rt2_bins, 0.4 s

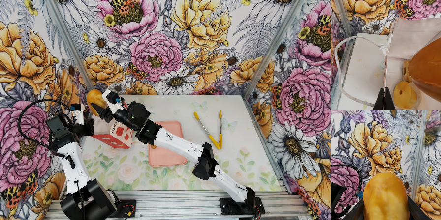R 309 328 434, 42 83 36, 87 -49 11, 55. L 331 416 258, 86 -17 -48, -9 -98 17, 2. Camera -137 72 888, 65 -2 -76, -2 -100 1

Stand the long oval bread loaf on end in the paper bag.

0 135 139 95 106 121 127 116 128 128 128 128 128 128 255
